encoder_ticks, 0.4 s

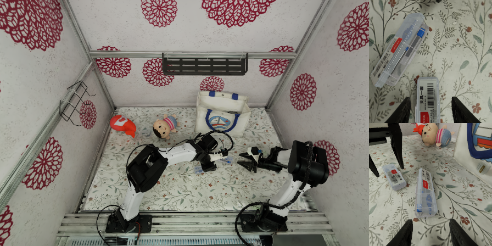R joints -24 110 43 -23 -72 -87, 304 -264 50, 39 87 -31, 91 -41 -2, 48. L joints -51 118 81 -28 14 25, 269 -96 55, 8 -48 -87, -98 -18 1, 52. Camera -128 59 886, 64 -1 -77, -1 -100 0
1775,3301,2534,1785,1228,1056,48,1463,3391,2971,1733,2212,2331,52

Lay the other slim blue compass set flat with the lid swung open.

1761,3238,2545,1684,1207,1024,48,1464,3391,2971,1733,2212,2331,50
